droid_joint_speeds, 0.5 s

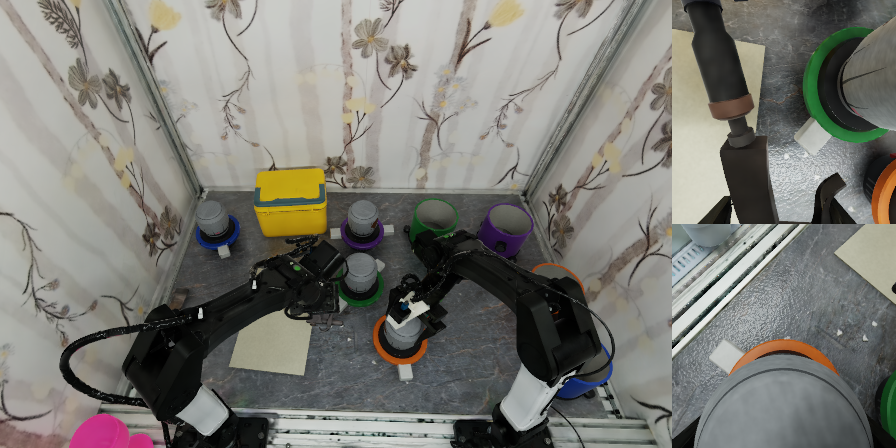R joints 24 101 73 -73 -35 -109, 215 -102 120, -37 46 -80, 77 64 1, 88. L joints -40 90 66 -49 -3 -43, 266 97 120, 27 -13 -96, 2 -99 14, 66. Camera -133 39 920, 63 2 -77, 2 -100 -1

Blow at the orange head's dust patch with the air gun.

[0.00, 0.00, 0.00, 0.00, 0.00, 0.00, 0.30, 0.56, 0.24, -0.24, 0.12, 0.06, 0.51, 0.54]
